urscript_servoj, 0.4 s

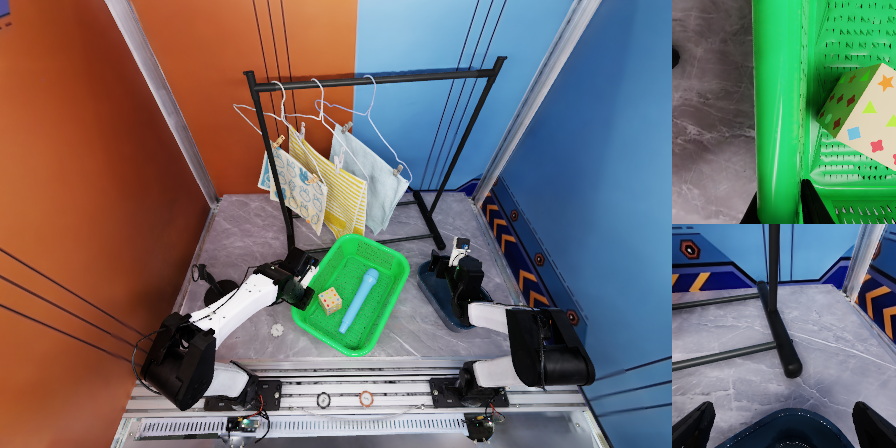R joints 1 83 21 42 9 3, 378 -323 108, 94 -14 -32, -15 -99 1, 93. L joints -29 80 51 -44 1 0, 248 156 73, 25 -17 -95, -51 -86 2, 23. Camera -129 54 877, 64 -1 -77, -1 -100 0
servoj([0.0146, 1.4454, 0.3635, 0.7293, 0.1534, 0.0472]) # right
rq_move(0) # right
servoj([-0.5118, 1.3954, 0.8883, -0.7621, 0.0105, 0.0043]) # left
rq_move(192) # left

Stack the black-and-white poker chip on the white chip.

servoj([-0.5103, 1.4009, 0.8901, -0.7577, -0.0028, 0.0098]) # left
rq_move(87) # left
